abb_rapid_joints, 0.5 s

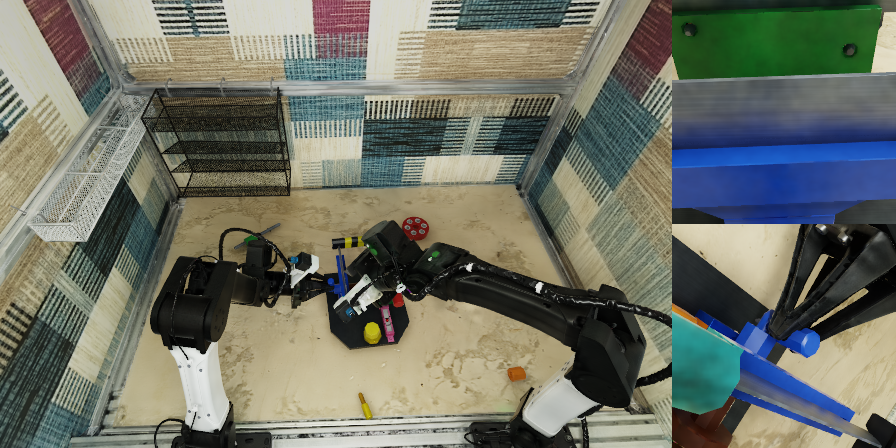R joints 49 91 73 -33 1 -90, 290 15 177, 43 46 -78, 52 58 63, 59. L joints -10 111 47 22 73 43, 336 81 86, 5 -98 -20, -100 -4 -3, 14. Camera -147 70 872, 65 -2 -76, -4 -100 -1
T_ROB_R: MoveAbsJ [49.3,91.2,73.3,-33.0,1.2,-90.2], vmax, fine, tool0;
T_ROB_R: g_MoveTo 58.6;
T_ROB_L: MoveAbsJ [-10.2,111.3,47.2,22.3,72.8,42.8], vmax, fine, tool0;
T_ROB_L: g_MoveTo 14.1;

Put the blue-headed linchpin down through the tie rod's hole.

T_ROB_R: g_MoveTo 59.4;
T_ROB_L: MoveAbsJ [-8.8,113.7,46.0,25.1,73.8,41.6], vmax, fine, tool0;
T_ROB_L: g_MoveTo 8.1;
